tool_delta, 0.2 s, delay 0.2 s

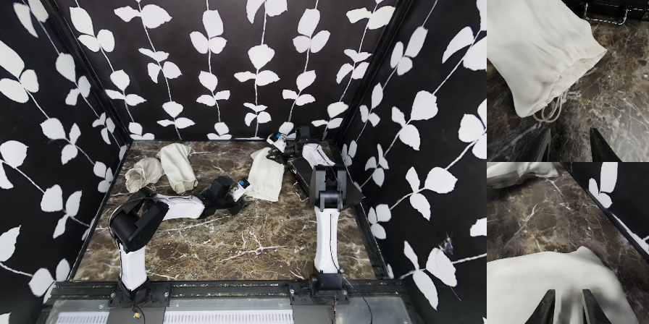R 132 779 682, -77 55 32, 38 0 92, 25. L 10 825 458, 67 64 39, 55 -6 -83, 40. Camera 877, 1 77 63, 100 -1 0

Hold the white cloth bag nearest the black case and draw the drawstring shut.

R492498505500497502499 L507496516500500500501
